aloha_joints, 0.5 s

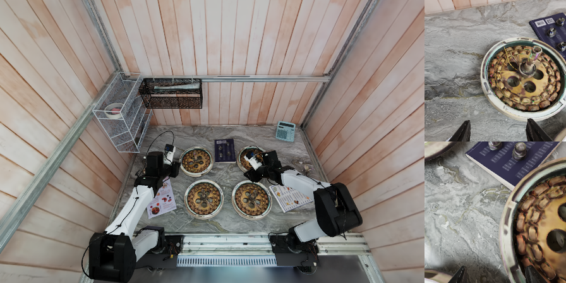R joints 19 86 45 -11 -18 -14, 332 -139 77, 44 48 -76, 65 -75 -10, 51. L joints -5 62 41 -17 9 6, 334 250 168, 76 -22 -61, -27 -96 2, 48. Camera -138 49 907, 64 1 -77, 0 -100 -2
[-0.083, 1.084, 0.718, -0.292, 0.153, 0.101, 0.54, 0.325, 1.504, 0.782, -0.191, -0.318, -0.250, 0.57]

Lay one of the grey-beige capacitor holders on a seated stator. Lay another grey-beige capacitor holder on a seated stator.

[0.048, 0.857, 0.624, -0.598, 0.082, 0.000, 0.55, 0.087, 1.336, 0.786, -0.324, -0.364, -0.344, 0.58]
